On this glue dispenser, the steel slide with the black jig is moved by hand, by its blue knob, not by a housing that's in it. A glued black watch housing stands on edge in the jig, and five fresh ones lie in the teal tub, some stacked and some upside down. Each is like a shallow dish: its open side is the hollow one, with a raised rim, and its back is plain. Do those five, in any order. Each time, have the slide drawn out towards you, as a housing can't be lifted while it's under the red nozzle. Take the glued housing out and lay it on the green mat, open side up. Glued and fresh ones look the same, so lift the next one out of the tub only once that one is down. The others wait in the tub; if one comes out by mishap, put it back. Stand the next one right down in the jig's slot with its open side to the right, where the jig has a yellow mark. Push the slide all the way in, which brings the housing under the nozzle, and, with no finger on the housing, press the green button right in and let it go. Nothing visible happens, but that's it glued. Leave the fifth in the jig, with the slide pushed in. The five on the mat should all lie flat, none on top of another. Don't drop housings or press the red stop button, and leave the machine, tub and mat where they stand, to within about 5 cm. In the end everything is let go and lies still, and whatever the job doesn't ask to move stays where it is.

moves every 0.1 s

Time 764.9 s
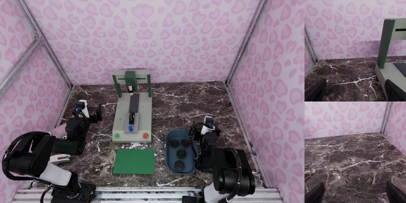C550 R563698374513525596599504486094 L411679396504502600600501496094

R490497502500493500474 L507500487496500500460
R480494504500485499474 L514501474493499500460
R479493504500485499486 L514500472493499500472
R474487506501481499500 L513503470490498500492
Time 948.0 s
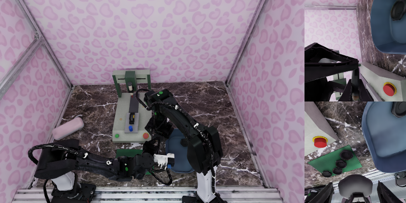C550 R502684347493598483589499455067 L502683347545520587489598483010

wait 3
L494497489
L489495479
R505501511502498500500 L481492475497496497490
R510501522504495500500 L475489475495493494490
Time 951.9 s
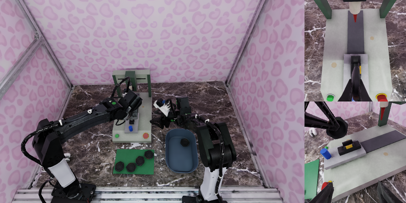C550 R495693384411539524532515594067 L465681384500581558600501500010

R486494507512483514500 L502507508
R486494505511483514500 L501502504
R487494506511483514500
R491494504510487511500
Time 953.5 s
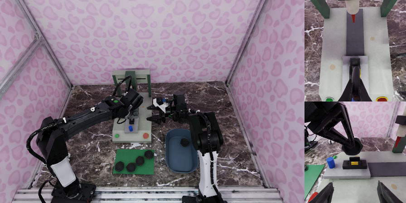C550 R487691388401513501501502600067 L465683386499583556600502499010

R500502499
R500502499
R500503499
R500503499
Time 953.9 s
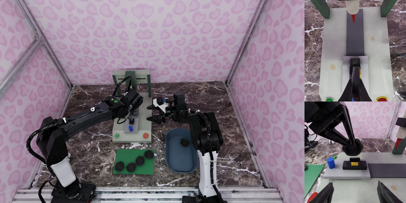C550 R487690388401512500500501600067 L465683386499583556600502499010

R500503499
R500503499
R500503499
R501503499
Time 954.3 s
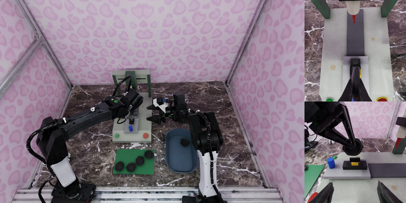C550 R487691388401512500501501600067 L465683386499582557600502499010

R501503500
hold
hold
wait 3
L499504502
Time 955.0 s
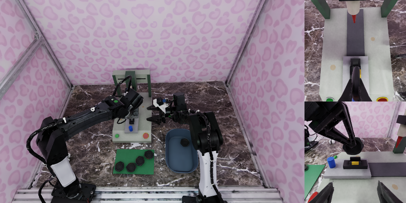C550 R487691388401512500501502600067 L465683386499582557600502499010

L498508504
L499513504
L500514504
L501515504
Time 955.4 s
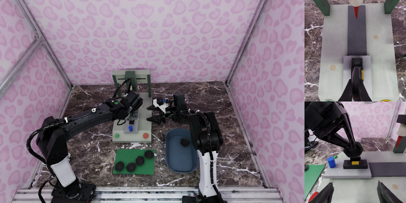C550 R487691387401512500501503600067 L464687386498583556600503500010

L502513504
L503512504
L503508504
L503509504
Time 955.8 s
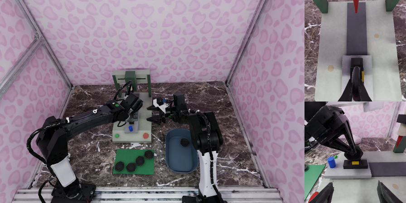C550 R487691387401512500501503600067 L464689386498582557600502500010

L502510504
L501513503
L501513503
L501511503
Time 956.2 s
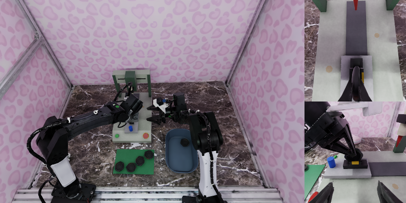C550 R487691388401513500501503600067 L465691386499582557600502500010

L501508503
L501507503
L501507503
L501507502
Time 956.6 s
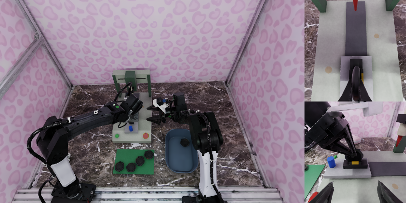C550 R487691388401513500501503600067 L465691386499582558600501500010

L501507502
L501506501
L501503500
hold
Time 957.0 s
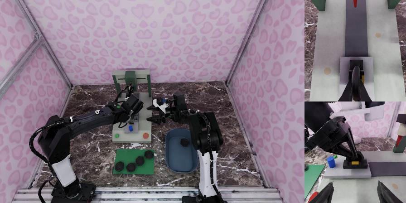C550 R487691388401513500501503600067 L465693387498582557600502500010

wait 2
L501500499500500500528
L501500500500500500528
L501500500500500500522
hold
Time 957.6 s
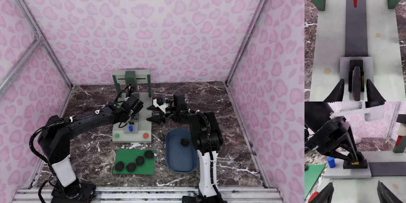C550 R487691388401513500501503600067 L465693387498582557600502500037

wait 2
L501495489
L500490480
L498488470506499500500
L496485462512499499500
L495485463520497498500
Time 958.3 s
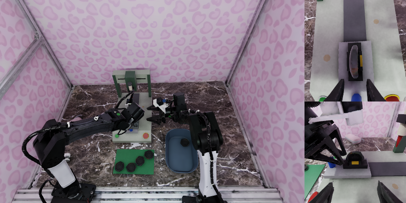C550 R487691388401513500501503600067 L465694376498581559600505496037

L497484473524496496500
L498485488521494496500
L498490498517494495500
L499493504514494495500
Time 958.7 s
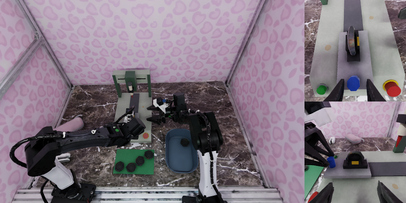C550 R487691388401513500501503600067 L465695369498571570600506496037

L497497502511495495500
L497494502509496496500
L500494502507497496500
L500495503505497496500
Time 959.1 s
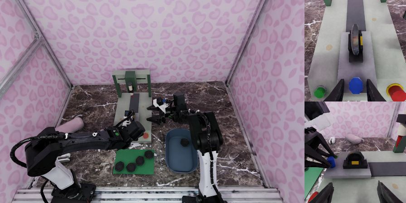C550 R487691388401513500501503600067 L465697369498567574600504499037

L499498502504497497500
L498501501503498498500
L497504501503498499500
L497504501503498499500
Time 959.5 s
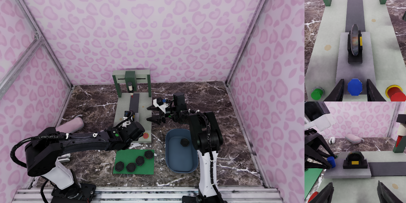C550 R487691388401513500501503600067 L465698370499566575600502499037

L497502501502498500500
L497499501502498500500
L498498501
L498498501
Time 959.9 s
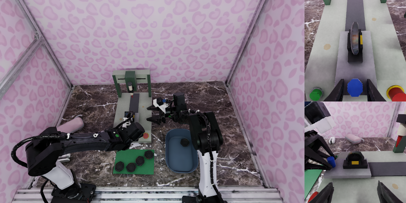C550 R487691388401513500501503600067 L465699370499566575600502499037

L498498501502498500500
L498498500
L498498500
hold
